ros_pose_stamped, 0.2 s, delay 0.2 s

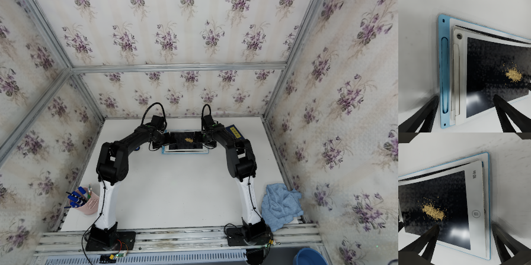R 506 -114 29, 34 28 -90, -6 -95 -31, 90. L 502 94 30, 32 -31 -90, 3 -94 33, 90. Camera -125 -70 894, 63 -3 -77, -3 -100 1
right_pose: {position: {x: 0.5056, y: -0.1135, z: 0.0287}, orientation: {x: -0.972, y: 0.056, z: -0.168, w: 0.152}}
right_gripper: {position: 0.0904}
left_pose: {position: {x: 0.5023, y: 0.0938, z: 0.0295}, orientation: {x: 0.973, y: 0.039, z: 0.157, w: 0.165}}
left_gripper: {position: 0.0904}

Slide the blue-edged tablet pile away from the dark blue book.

right_pose: {position: {x: 0.4507, y: -0.0795, z: 0.0334}, orientation: {x: -0.970, y: 0.043, z: -0.152, w: 0.182}}
left_pose: {position: {x: 0.4533, y: 0.0900, z: 0.0326}, orientation: {x: 0.972, y: 0.027, z: 0.148, w: 0.182}}
